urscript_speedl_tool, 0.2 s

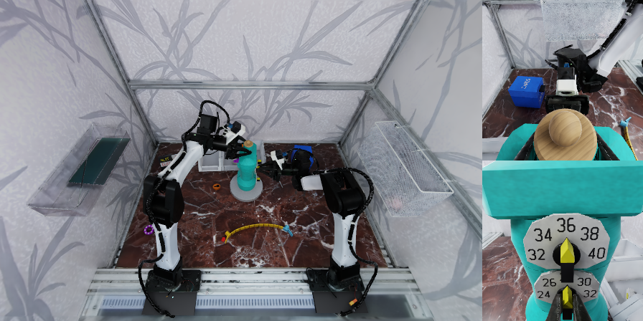R 90 715 540, -100 1 5, 5 3 100, 8. L 33 586 543, 97 25 -1, -1 0 -100, 38. Camera 887, 1 77 63, 100 -1 0

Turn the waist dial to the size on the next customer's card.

speedl(in_tool([0.000, -0.005, 0.000, -0.01, 0.02, -1.31]), a=5) # right
rq_move(247) # right
speedl(in_tool([0.000, 0.000, 0.000, 0.00, 0.00, 0.00]), a=5) # left
rq_move(159) # left
